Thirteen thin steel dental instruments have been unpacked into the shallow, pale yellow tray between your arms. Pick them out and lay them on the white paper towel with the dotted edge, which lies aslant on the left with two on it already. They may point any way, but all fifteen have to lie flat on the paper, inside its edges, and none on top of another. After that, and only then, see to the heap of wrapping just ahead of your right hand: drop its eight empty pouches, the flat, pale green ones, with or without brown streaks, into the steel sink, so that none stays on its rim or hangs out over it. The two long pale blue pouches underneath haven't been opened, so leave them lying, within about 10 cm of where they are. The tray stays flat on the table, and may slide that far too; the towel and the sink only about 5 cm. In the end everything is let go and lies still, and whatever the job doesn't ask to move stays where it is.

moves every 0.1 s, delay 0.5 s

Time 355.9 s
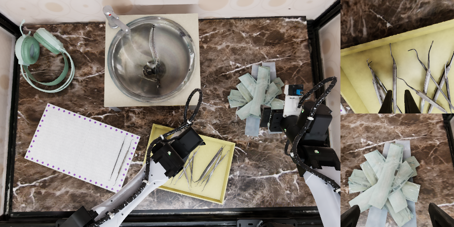C582 R577699283501579562600498501094 L492717247503600507587500451015

hold
hold
L499501500
L499503501
L499505501
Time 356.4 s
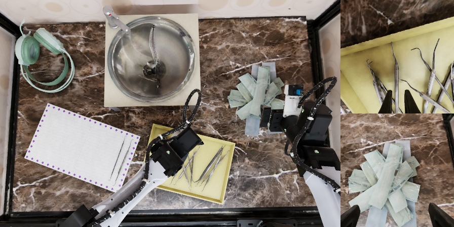C582 R577699283501579562600497501094 L492718247503600506587500450015

L500506501
L501507501
L501507501
L501506501
L501506500
L501506500
L501507500
L501505501
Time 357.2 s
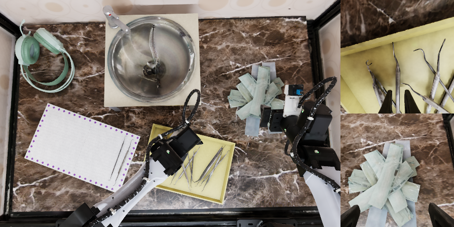C582 R577699283501579562600497501094 L491720247503600506587500450015

L501503501
hold
hold
hold
hold
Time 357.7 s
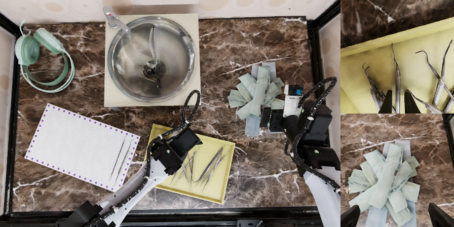C582 R577699283501579562600497501094 L491723247503600506587500450015

L500502500
L500504500
L500504500
L500504500
L500504500
L500504500
L500504500
L500503500
L500503500
L500504500
L500503500
L500503500
L500504500
L500504500
L500504500
L500502500500500501485
L500501500500500500485
L500501499500500501495
L500501499500500501495
L500498499500500501495
L500496499
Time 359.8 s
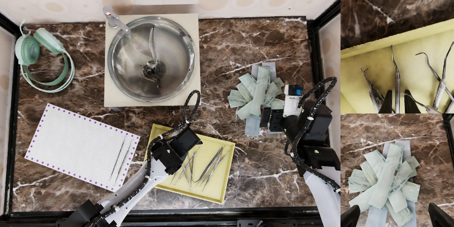C582 R577699283501579562600497501094 L492723248504600507587500450006

L500496499
L500496499
L500496499
L500496499
L499496499
L499496500
L500496501
L500496501
L501497502
L501497502
L502498503
L501498502
L501498502
hold
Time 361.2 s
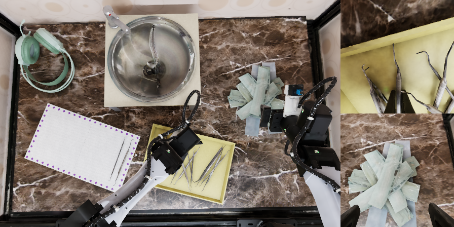C582 R577699283501579562600497501094 L491722247502600506587501450006

hold
L500485500
L500470500
L484460499500499499495
L467454497500497499495
L453465493500496499495
L446483490499496500495
L447500487498498501495
L466505489
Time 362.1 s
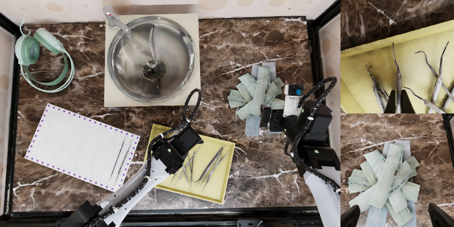C582 R577699283501579562600497501094 L492718248502600507587501450006

L470503493499501499495
L470500496501500498495
L462500493501499498495
L472499495
L472500495501500497495
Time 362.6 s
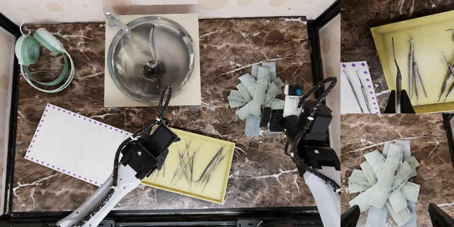C582 R577699283501579562600497501094 L472710247500600506590502457006

L470502495501501497495
L461504492501500497495
L472501495
L476506495501501497495
L479510496501502497495
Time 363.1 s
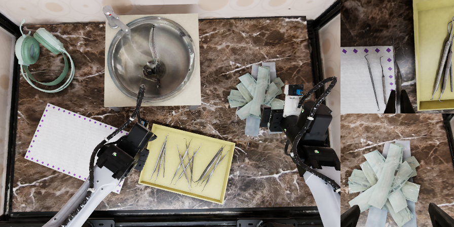C582 R577699283501579562600497501094 L460711246500600506592502461006

L476514493500501497495
L477512495
L488506498502502497495
L497508499502503497495
L501511499502503497495
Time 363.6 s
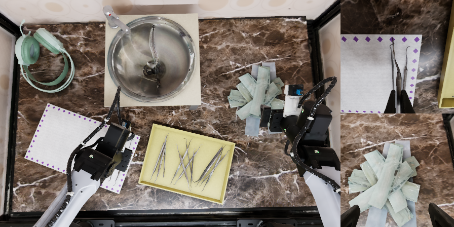C582 R577699283501579562600497501094 L446713245500600506593502464006

L501514498502502497495
L501514497501502497495
L501513498500501497495
L501513498500501497495
L500515497
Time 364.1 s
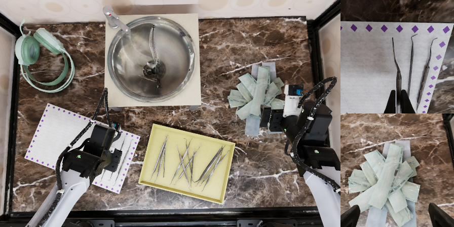C582 R577699283501579562600497501094 L439716244500600506594502465006

L500516495
L501513496
L502509496
L502507496
L502506495
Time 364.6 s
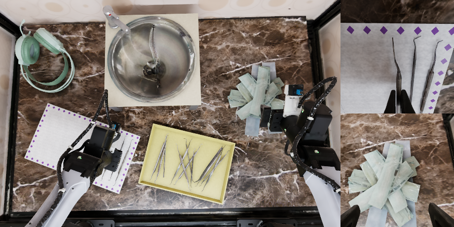C582 R577699283501579562600497501094 L438719245500600508594502465005

L502506494
L501506494
L501505495
L501503498
hold
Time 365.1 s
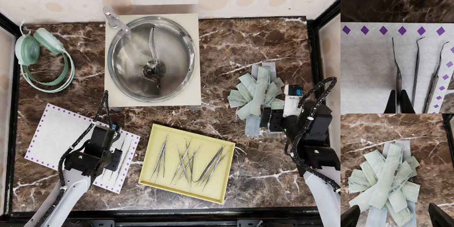C582 R577699283501579562600497501094 L438721245501600508594502465005

hold
hold
hold
hold
L499500499500500501514
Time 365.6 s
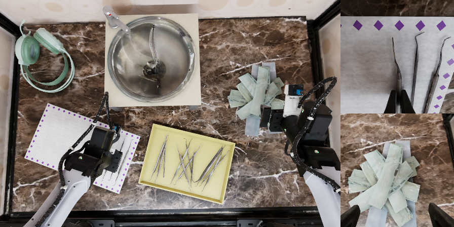C582 R577699283501579562600497501094 L439722244503600507593500464005

L499500499500500501511
L500500499500500501508
hold
hold
hold
hold
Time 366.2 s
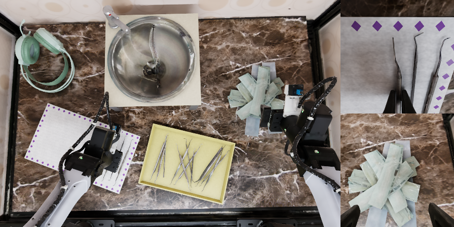C582 R577699283501579562600497501094 L439723244503600507593500464016

hold
L499486500
L499472500
L514458498501494500500
L528448498502488499500
L540460493502485499500
L541477487499483499500
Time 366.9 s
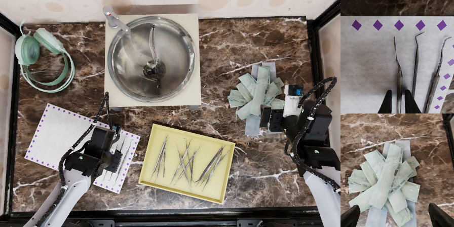C582 R577699283501579562600497501094 L438723244502600507593500464016

L538490485498482500500
L538494488499481500500
L541495492500480500500
L541495493501480500500
L542494494501480500500
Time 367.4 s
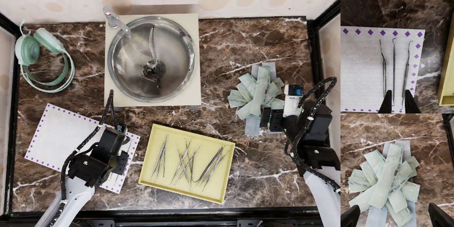C582 R577699283501579562600497501094 L450710242502600508596500470016

L542494494501481500500
L541494493501481500500
L541495492501481500500
L541495491501481500500
L541495491501482501500
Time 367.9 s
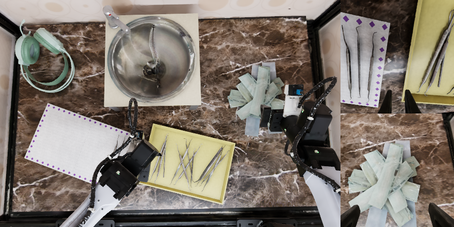C582 R577699283501579562600497501094 L466710236500600507599500486016

L540495491501482501500
L536495492501483501500
L530496493500484501500
L523496494500486501500
L514496495500490502500
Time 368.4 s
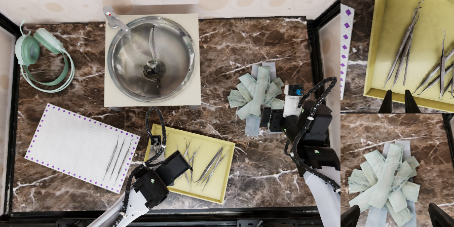C582 R577699283501579562600497501094 L485710231500600507600500503016

L511496495500492502500
L510496496500493502500
L511497497500494502500
L510497497500495502500
L508497496500495502500
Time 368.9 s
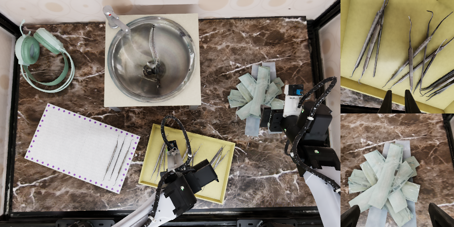C582 R577699283501579562600497501094 L498710228500600508598499518016

L507496496500496502500
L508496496500496502500
L507496497500496501500
L504497498501497501500
L501497498
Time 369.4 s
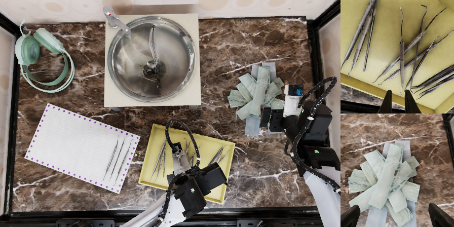C582 R577699283501579562600497501094 L502710227499600507597500524016

L500497499
L500497499
L500497499
L500497499
L500497499
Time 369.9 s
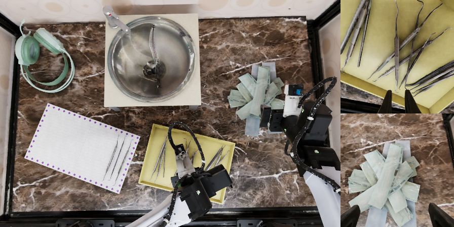C582 R577699283501579562600497501094 L505710226499600507596499527016

hold
hold
hold
hold
hold
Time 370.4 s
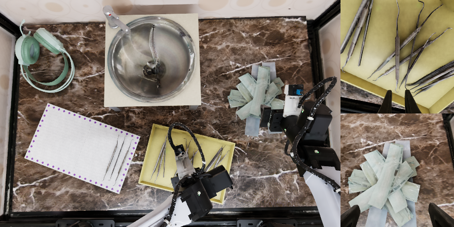C582 R577699283501579562600497501094 L505709226498600508596500528016

hold
hold
L500507500
L500513500
L499517500
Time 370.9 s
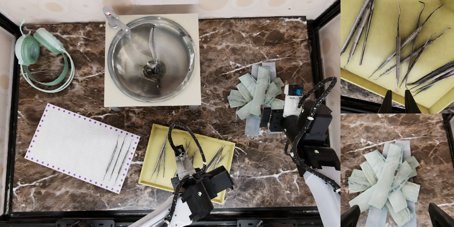C582 R577699283501579562600497501094 L504709226497600508596501528016

L498519500
L497518500
L499514500
L499513500
L498514500
L497515500
L497514499
L498510500
